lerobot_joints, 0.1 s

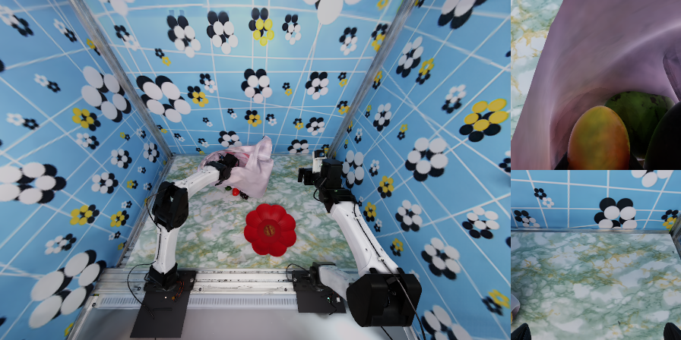R joints 1 71 59 -18 0 -1, 396 -304 254, 86 1 -50, 1 -100 0, 92. L joints -27 126 103 -45 -34 -27, 493 163 84, 52 36 -77, 21 -93 -30, 37. Camera -47 -53 799, 64 0 -77, 0 -100 0
{"right_j1.pos": 0.6, "right_j2.pos": 70.5, "right_j3.pos": 59.2, "right_j4.pos": -18.4, "right_j5.pos": -0.2, "right_j6.pos": -0.6, "right_grip.pos": 100, "left_j1.pos": -27.0, "left_j2.pos": 126.0, "left_j3.pos": 102.9, "left_j4.pos": -44.5, "left_j5.pos": -33.9, "left_j6.pos": -27.5, "left_grip.pos": 40}

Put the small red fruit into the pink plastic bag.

{"right_j1.pos": 0.6, "right_j2.pos": 70.5, "right_j3.pos": 59.2, "right_j4.pos": -18.4, "right_j5.pos": -0.2, "right_j6.pos": -0.6, "right_grip.pos": 100, "left_j1.pos": -27.0, "left_j2.pos": 126.0, "left_j3.pos": 102.9, "left_j4.pos": -44.5, "left_j5.pos": -33.9, "left_j6.pos": -27.5, "left_grip.pos": 59}
